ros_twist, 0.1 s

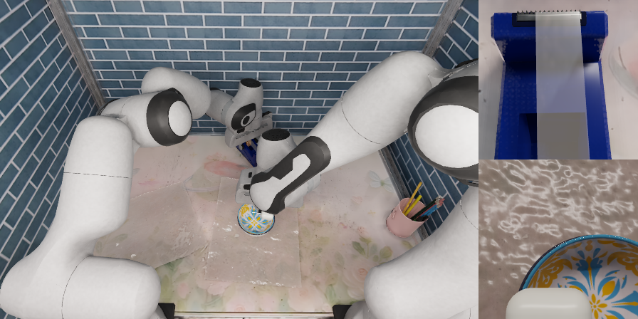R 307 -45 108, -16 0 -99, 8 100 -1, 37. L 644 6 56, -1 -1 -100, -54 84 0, 57. Camera -142 41 863, 65 0 -76, 1 -100 0

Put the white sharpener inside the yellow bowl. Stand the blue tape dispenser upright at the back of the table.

right_twist: {linear: {x: 0.009, y: 0.102, z: -0.066}, angular: {x: 0.06, y: -0.06, z: 0.31}}
right_gripper: {position: 0.030}
left_twist: {linear: {x: -0.006, y: 0.000, z: -0.002}, angular: {x: 0.05, y: -0.01, z: -0.03}}
left_gripper: {position: 0.078}
